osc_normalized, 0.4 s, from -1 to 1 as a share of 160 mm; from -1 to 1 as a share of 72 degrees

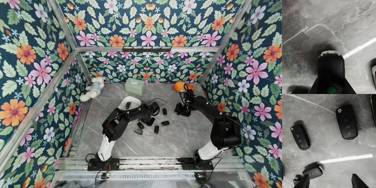R 334 -236 97, 20 21 -96, -30 -92 -26, 58. L 285 6 24, 11 -8 -99, -57 -82 1, 33. Camera -122 67 896, 63 -1 -78, -1 -100 0

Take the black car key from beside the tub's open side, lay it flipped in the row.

[-0.341, 0.356, 0.271, 0.393, -0.062, -0.155, -0.27, -0.022, -0.035, 0.362, -0.284, -0.179, -0.248, 0.66]
